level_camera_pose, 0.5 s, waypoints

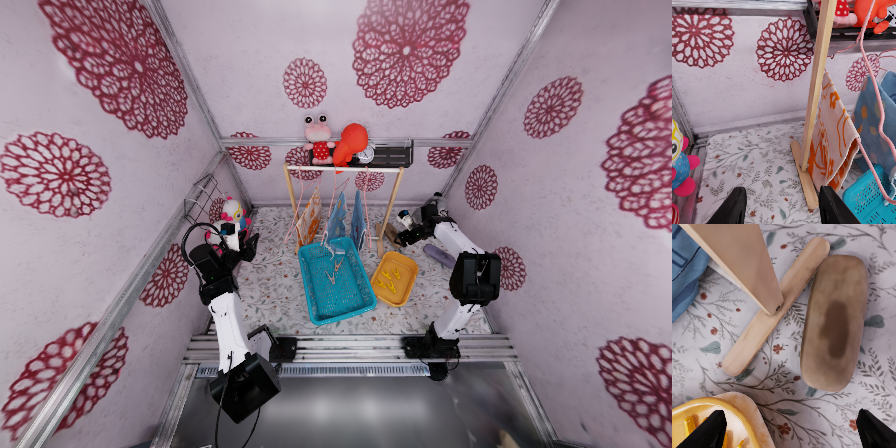R 314 767 542, -35 86 36, 83 11 54, 82. L -309 581 422, 26 16 95, 97 -1 -26, 49. Camera 891, 0 77 63, 100 0 0
R579692385465586536583511554082 L423645356526516595597499474049

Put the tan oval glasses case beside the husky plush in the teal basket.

R579699402476591533592511537083 L419648352520519596598498480050
